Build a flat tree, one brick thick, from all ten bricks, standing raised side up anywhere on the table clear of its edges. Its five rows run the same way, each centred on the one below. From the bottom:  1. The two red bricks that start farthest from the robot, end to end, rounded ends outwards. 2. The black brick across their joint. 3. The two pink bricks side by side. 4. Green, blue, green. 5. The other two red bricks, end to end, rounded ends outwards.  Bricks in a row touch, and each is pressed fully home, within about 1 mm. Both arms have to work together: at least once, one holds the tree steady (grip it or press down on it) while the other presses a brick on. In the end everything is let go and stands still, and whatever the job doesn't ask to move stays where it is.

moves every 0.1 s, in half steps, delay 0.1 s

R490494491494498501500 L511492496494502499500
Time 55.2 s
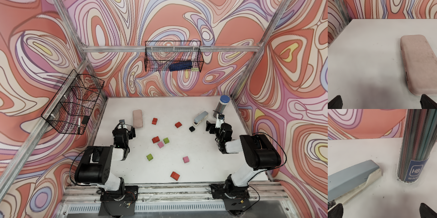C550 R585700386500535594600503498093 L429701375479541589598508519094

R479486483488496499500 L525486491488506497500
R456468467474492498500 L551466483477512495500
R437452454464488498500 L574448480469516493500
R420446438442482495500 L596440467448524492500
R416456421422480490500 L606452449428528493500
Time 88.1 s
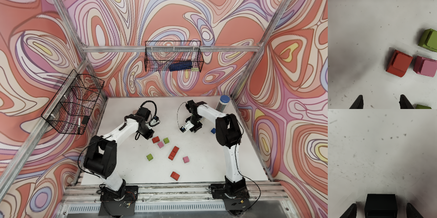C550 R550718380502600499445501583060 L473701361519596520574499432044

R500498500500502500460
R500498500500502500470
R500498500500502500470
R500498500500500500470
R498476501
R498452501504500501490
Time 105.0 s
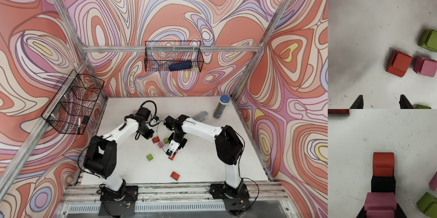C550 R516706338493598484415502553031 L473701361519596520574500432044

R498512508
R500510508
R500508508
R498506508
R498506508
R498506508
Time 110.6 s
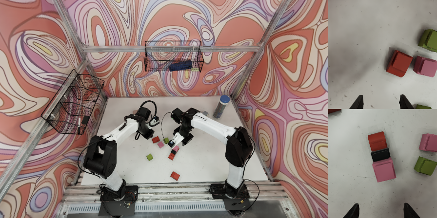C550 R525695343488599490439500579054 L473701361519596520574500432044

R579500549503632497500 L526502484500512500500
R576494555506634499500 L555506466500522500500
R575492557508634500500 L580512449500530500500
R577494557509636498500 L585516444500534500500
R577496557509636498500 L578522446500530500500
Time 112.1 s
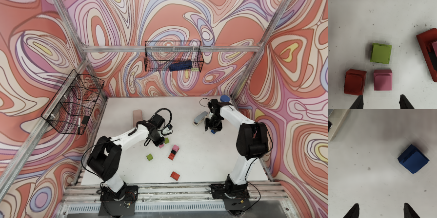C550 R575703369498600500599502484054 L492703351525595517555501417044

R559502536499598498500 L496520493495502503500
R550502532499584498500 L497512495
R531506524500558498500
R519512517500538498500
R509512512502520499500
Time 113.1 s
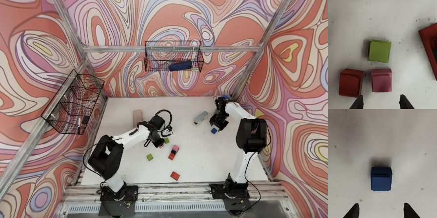C550 R587706376498600498568500427054 L491706350523596515555500416044

R504504509
R504504509
R504504507
R505504505
R504504501
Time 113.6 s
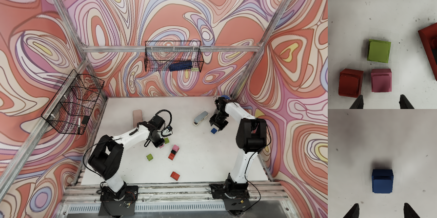C550 R587706377499600500567501426054 L491706350523596515555500416044

hold
hold
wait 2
L502512500
L501526502
L503546503500498500500
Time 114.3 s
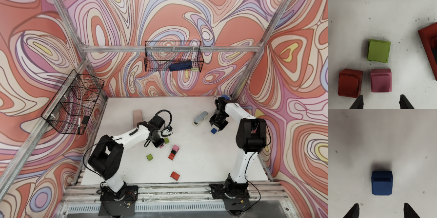C550 R588707377499600500567500425054 L491706350524596515555500416044

L505560505
L504554507
L507540512
L509520514505498497500
L509512514505498497500
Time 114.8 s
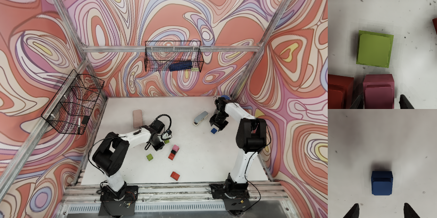C550 R588707377499600500567500425054 L490716348522597513555499416044

L506508510
L503506505
L501506504
L501506502
L501506502
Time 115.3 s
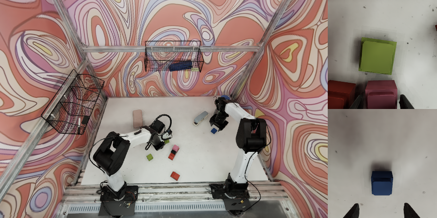C550 R588707377499600500567500425054 L491717350523596515555500416044

hold
hold
hold
hold
L500498500502500500460
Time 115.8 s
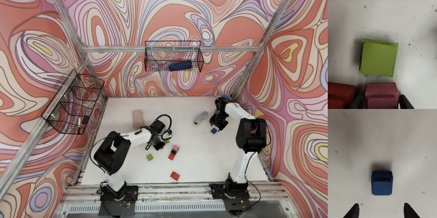C550 R588707377499600500567500425054 L491718350523596515555499417044

L500500500502500500460
L500500500500500500471
L498498500500500500471
L498498500500500500471
L500476502502500499490
L500452502
L507416496505496497490
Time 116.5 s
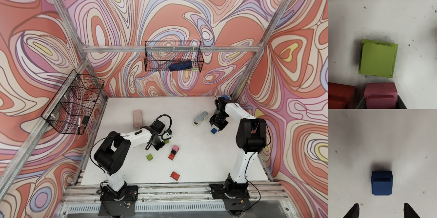C550 R588707377499600500567500425054 L491718350523596515555499417031

L516380492505492497490
L547370468507476496490
L568380438503462497490
L577434409496450501490
L573474406493438504490
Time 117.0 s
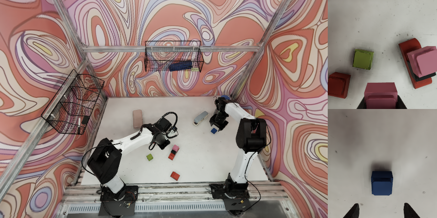C550 R588707377499600500567500425054 L501700343524595519561501421031

L553500432495436505490
L541512458497440503490
L520518492500454502490
L507518516504468501490
L502508525504480499490
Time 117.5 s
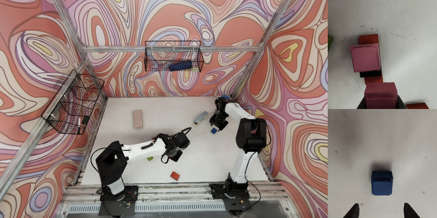C550 R588707377499600500567500425054 L512703328516597520579500439031

L505504524507488497490
L504500519504492499490
L500498518504494499490
L498498516
L498496516
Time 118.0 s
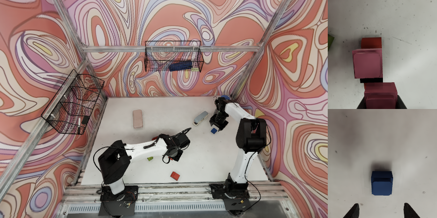C550 R588707377499600500567500425054 L513704329515596522582500443031

L497496514
L497496514
L497496512
L500496508
L501496506
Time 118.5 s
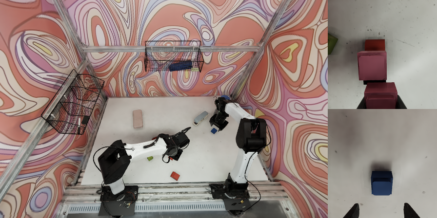C550 R588707377499600500567500425054 L513704331515596523583501444031

L503496505
L503496503
L504496501
L504496501
L502496500
hold
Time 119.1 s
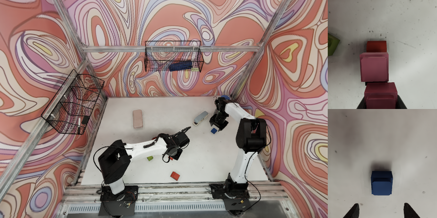C550 R588707377499600500567500425054 L513704331515596524583501445031

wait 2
L499500504
L496502507503502497490
L494504509
L492506508503502495490
L489510502
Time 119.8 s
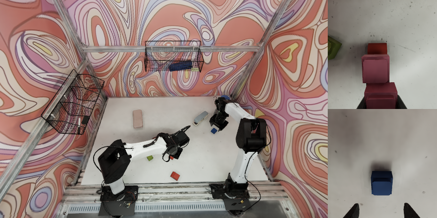C550 R588707377499600500567500425054 L513703333516595525584500446031

L489512495500502502490
L487516493
L487518493497502505490
L486520491497502505490
L486524491494502507490
L486526491494502507490
L486530491494502509490
L486530491494502509490
L486530491494502509490
L486530491494502509490
L486530491494502509490
L486528491494502509490
L484528490494502509490
L486528491494502509490
L486528491494502509490
L484528490494502509490
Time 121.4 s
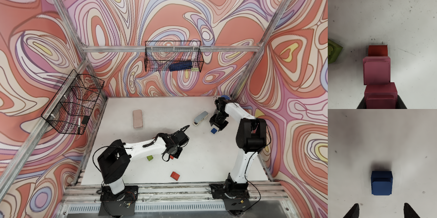C550 R588707377499600500567500425054 L513704334518595526584500445031

L484528490494502507490
L484528488494502509490
L484528488492502508490
L482528488492500508490
L482528488492500508490
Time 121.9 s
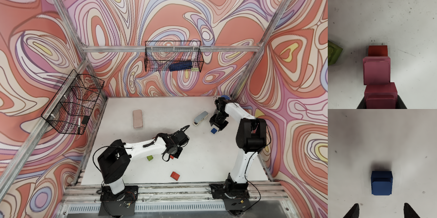C550 R588707377499600500567500425054 L514704334518595527583500445031

L493498488492500506490
L503468488495500503490
L505464481
L504462472
L504470474498498500490
L505476477
L506478491
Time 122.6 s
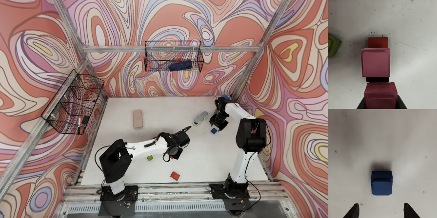C550 R588707377499600500567500425054 L512704332512597523583503445031

L505482503504498493490
L502488509504498493490
L502492511504500493490
L506490512504500493490
L507486512504500491490
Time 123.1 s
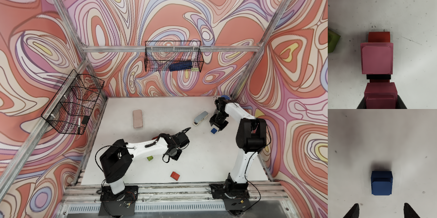C550 R588707377499600500567500425054 L511706331510597522584503445031

L512480509505500489490
L513478507505500489490
L513474505505502489490
L514474503504502491490
L514474503504502491490
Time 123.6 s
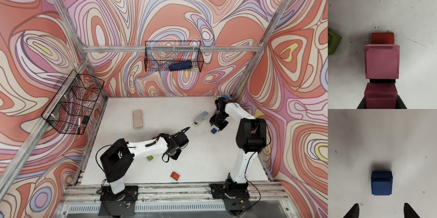C550 R588707377499600500567500425054 L510707332510597522584503446031

L514474503504500491490
L514474503504500491490
L511474505504500491490
L511474505504500491490
L509478504504500493490
L507486504
L506494501
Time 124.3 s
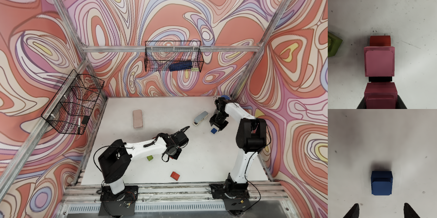C550 R588707377499600500567500425054 L511705332514596523584501445031

L504496501
L504496501
hold
hold
hold
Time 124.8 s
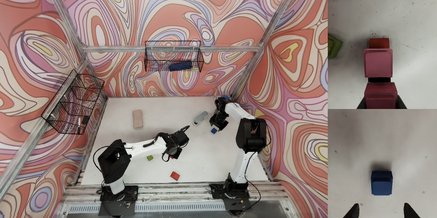C550 R588707377499600500567500425054 L512704333515596524584501445031

hold
L501502504500500500490
L502502509502500499490
L503504513
L505506515503500497490
L503510513
L500514510
L497518505498500501490
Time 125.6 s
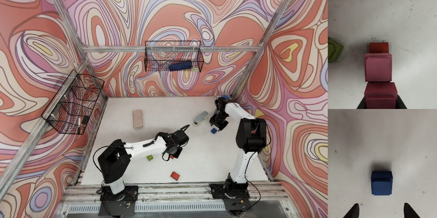C550 R588707377499600500567500425054 L513703334517595525584500445031

L495520503
L492524500497500505490
L492528500496500507490
L492530500496500507490
L492534500496500509490
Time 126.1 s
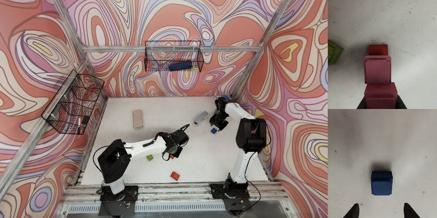C550 R588707377499600500567500425054 L513703335518595525584499445031

L492532500496500507490
L492530500496500507490
L492530500496500507490
L492530500496500507490
L492530500496500507490
L490530500496500507490
L490530498496500507490
L489530495494500509490
L487530493494500509490
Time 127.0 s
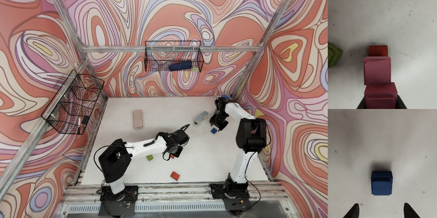C550 R588707377499600500567500425054 L514704335518595527584499445031

L485528492494500509490
L484528490492500508490
L484528490491500510490
L482528490491500510490
L493498488494500507490
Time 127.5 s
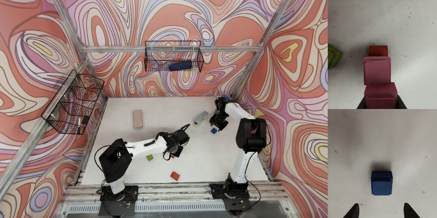C550 R588707377499600500567500425054 L515704336518595527584499445031

L501468486495498505490
L503464478495498503490
L504462472
L502472474498500500490
L505480479500500500490
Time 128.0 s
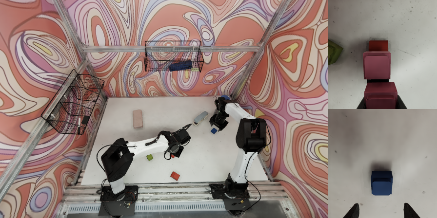C550 R588707377499600500567500425054 L514703334514596524584501446031

L504484493
L502488500
L499492506503498495490
L498498510
L496500507
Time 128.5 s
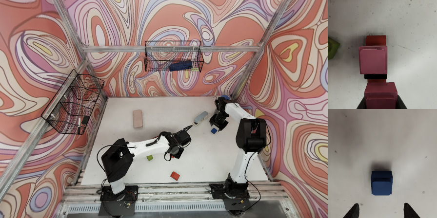C550 R588707377499600500567500425054 L514703333513597523584502445031

L498498510
L501494506
L503490505
L501490502
L502488500
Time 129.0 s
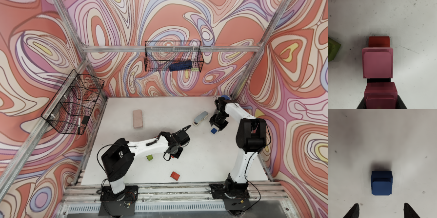C550 R588707377499600500567500425054 L513705334513596523584502446031

L502488500
L500488500
L500488500
L502488500
L501486502
L503486503
L502486500
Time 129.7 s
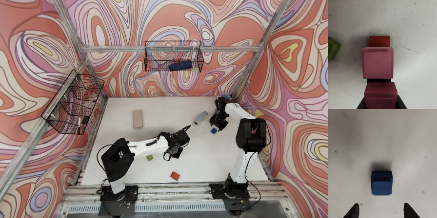C550 R588707377499600500567500425054 L513705334513596523584501446031

L502490500
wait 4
L501502506
L502502511502500499490
L503504515
L504504517503500497490
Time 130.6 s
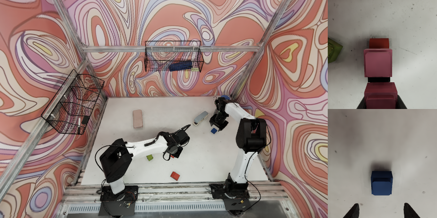C550 R588707377499600500567500425054 L513704334515596524584501446031

L503508513
L502512509
L500516502498500501490
L498518501
L498520501497500505490
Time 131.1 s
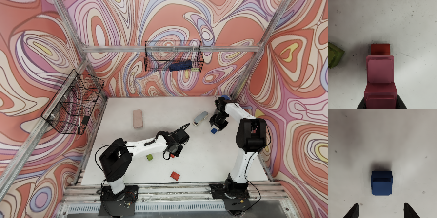C550 R588707377499600500567500425054 L514704336517595526584500446031

L498522500497500505490
L498526500494500507490
L496530499494500507490
L496530499494500507490
L496530499494500507490
L496530499494500507490
L496528499494500507490
L497528497494500507490
L495528497494500507490
L495528497494500507490
L495528497494500507490
L493528494494500509490
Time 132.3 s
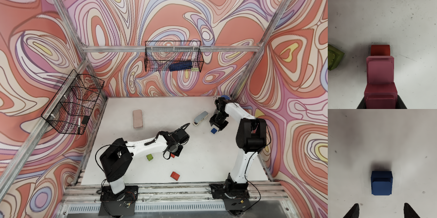C550 R588707377499600500567500425054 L515704337518595526584500446031

L491528494494500509490
L488528491494500509490
L484526488494500509490
L483526486492500508490
L483526486492500508490
L479526485492500508490
L475524482494500509490
L475526482494500509490
L475526482492500508490
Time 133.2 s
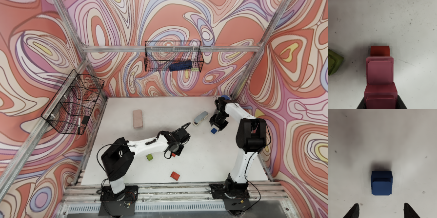C550 R588707377499600500567500425054 L516704338518594528584500446031

L477524482492500508490
L477524482492500508490
L477524482492500508490
L475524482491500510490
L477524482491500510490
L477524482491500510490
L477524482491500510490
L477524482491500510490
L477524482491500510490
L477524482491500510490
L475524482491500510490
L477524482492500508490
L477524482492500508490
L477524482491500510490
L477524482491500510490
L474524480491500510490
L469524476491500510490
L469524476491500510490
L469524476491500510490
L471524477491500510490
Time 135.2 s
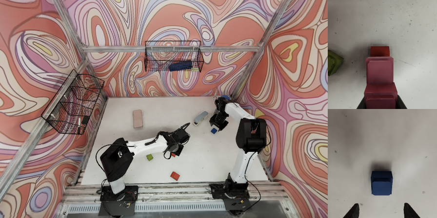C550 R588707377499600500567500425054 L516704338519594529584499446031

L471524477491500512490
L471524477491500512490
L471524477491500512490
L471524477491500512490
L471524477491500512490
L471524477491500512490
L471524477491500512490
L471524477491500512490
L471524477491500512490
L471524477491500512490
L471524477489500512490
L471524477489500512490
L471524477491500512490
L471524477491500512490
L500500500500500500490
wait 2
L497502497
L497500493494500507490
L499496487489500514490
L502490476489500512490
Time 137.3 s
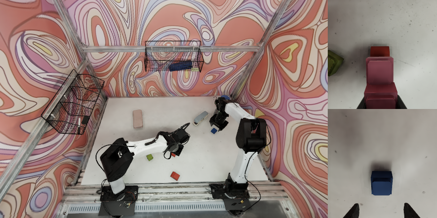C550 R588707377499600500567500425054 L516704338520594529584499446031

L500482463492500508490
L495486460494500507490
L495488462494500507490
L490494473495500505490
L495488495
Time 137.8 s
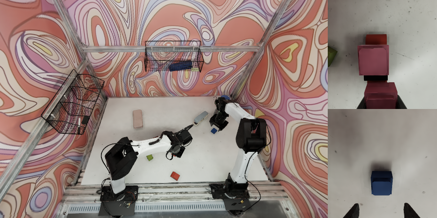C550 R588707377499600500567500425054 L516706335512597523584502445031

L497484505503498495490
L500486510504498493490
L501484515506498491490
L503482515506498491490
L509476512509500490490
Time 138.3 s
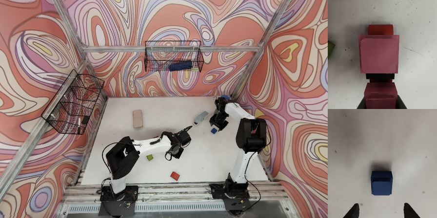C550 R588707377499600500567500425054 L513709334509598520584503446031

L514470511509500490490
L512470509509500490490
L512470509509500490490
L510470509508500492490
L510470509508500492490
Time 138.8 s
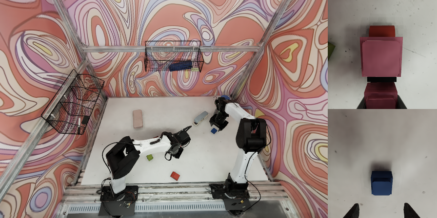C550 R588707377499600500567500425054 L513710334510597520584502446031

L507470506506500493490
L507472506506500493490
L505478505505500495490
L505488503
L503496503
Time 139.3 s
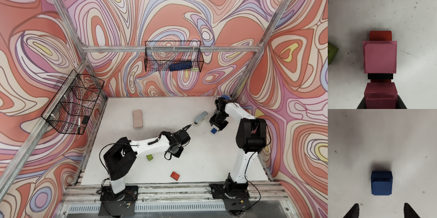C550 R588707377499600500567500425054 L514706335513597522584501446031

L503498503
L503498503
L503498503
hold
hold
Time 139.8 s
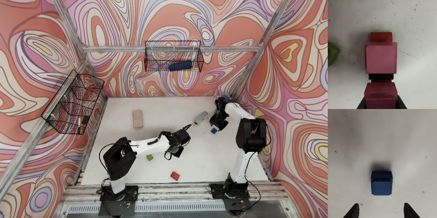C550 R588707377499600500567500425054 L514706335514596523584501446031

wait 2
L499504498
L499504498
L498504500
L500504502
L501504504
L504506507
L504508509
